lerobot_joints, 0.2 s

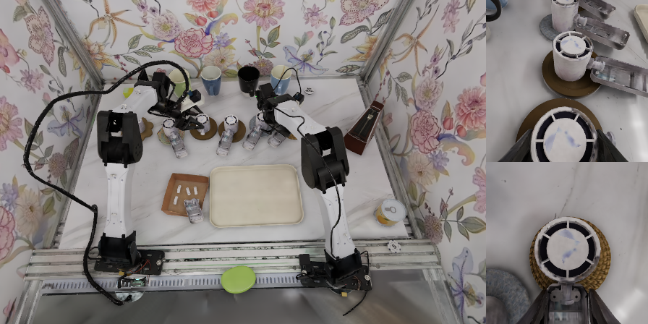R joints 25 136 113 -52 30 59, 503 -166 50, 41 -38 -83, -63 -78 4, 39. L joints -2 144 121 -57 54 74, 505 157 57, 7 -81 -58, -99 -13 6, 53. Camera -137 -41 878, 50 3 -87, 7 -100 0
{"right_j1.pos": 25.3, "right_j2.pos": 136.0, "right_j3.pos": 113.3, "right_j4.pos": -52.2, "right_j5.pos": 30.4, "right_j6.pos": 59.1, "right_grip.pos": 41, "left_j1.pos": -2.1, "left_j2.pos": 144.3, "left_j3.pos": 120.5, "left_j4.pos": -57.5, "left_j5.pos": 53.9, "left_j6.pos": 74.4, "left_grip.pos": 56}

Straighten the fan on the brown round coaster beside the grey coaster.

{"right_j1.pos": 25.3, "right_j2.pos": 135.8, "right_j3.pos": 113.4, "right_j4.pos": -52.1, "right_j5.pos": 30.5, "right_j6.pos": 59.0, "right_grip.pos": 42, "left_j1.pos": -2.1, "left_j2.pos": 144.3, "left_j3.pos": 120.5, "left_j4.pos": -57.5, "left_j5.pos": 53.9, "left_j6.pos": 74.4, "left_grip.pos": 46}
